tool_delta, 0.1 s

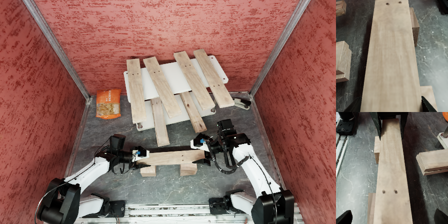R 109 803 311, -81 59 3, -1 -6 100, 92. L -117 891 308, 85 52 9, 3 12 -99, 61. Camera 1005, -1 83 56, 100 2 0

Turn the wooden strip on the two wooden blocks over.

R488487512507505506501 L489520505490497488486
